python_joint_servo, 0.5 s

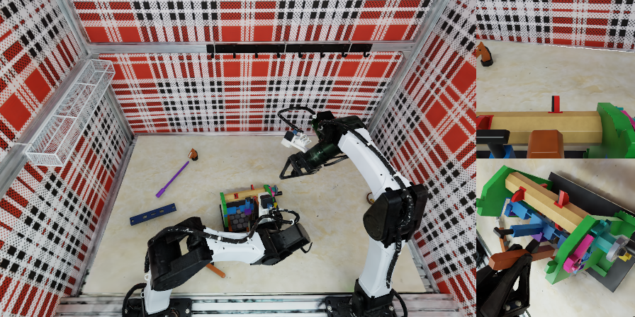R joints 14 113 112 -85 -42 -19, 348 -106 232, -9 66 -75, 53 -60 -59, 78. L joints -70 109 65 -12 -77 -54, 284 -7 154, 96 20 -19, 20 -98 -1, 14. Camera -121 64 886, 64 -1 -77, -1 -100 0
right.servo_j([0.252, 1.966, 1.961, -1.480, -0.728, -0.329])
right.gripper.move(0.078)
left.servo_j([-1.215, 1.901, 1.128, -0.202, -1.337, -0.944])
left.gripper.move(0.014)

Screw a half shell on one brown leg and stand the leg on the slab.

right.gripper.move(0.079)
left.servo_j([-1.197, 1.882, 1.049, 0.027, -1.303, -0.781])
left.gripper.move(0.000)
